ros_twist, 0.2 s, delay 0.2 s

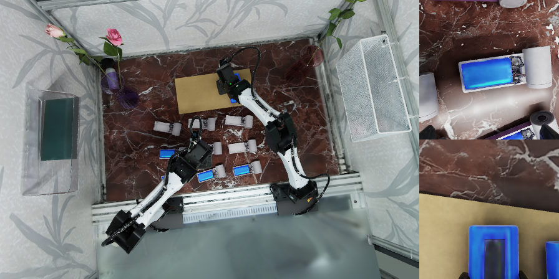R 551 -53 25, 51 8 -86, 17 -98 1, 37. L 204 110 104, 28 -17 -94, -17 -98 12, 86. Camera 108 72 1103, 16 -2 -99, -11 -99 0

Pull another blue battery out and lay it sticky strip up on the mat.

right_twist: {linear: {x: 0.002, y: -0.001, z: -0.001}, angular: {x: 0.00, y: 0.00, z: 0.00}}
right_gripper: {position: 0.000}
left_twist: {linear: {x: -0.002, y: -0.001, z: 0.001}, angular: {x: 0.00, y: -0.01, z: 0.01}}
left_gripper: {position: 0.086}
